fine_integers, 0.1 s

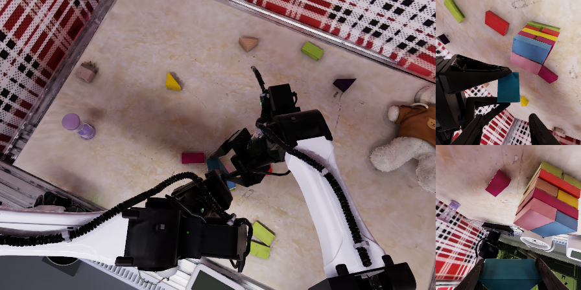R 260 19 140, -41 55 -72, -46 -81 -36, 57. L 216 26 185, 62 -1 -78, -64 58 -51, 51. Camera 162 -9 766, 21 9 -97, 42 -91 1
26002,1939,13984,-24834,4849,7499,5663,21619,2583,18541,-11554,22355,-4111,5077

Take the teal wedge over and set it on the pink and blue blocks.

26076,1953,13807,-24861,4831,7525,5234,21923,2595,18038,-11570,22366,-4122,5004
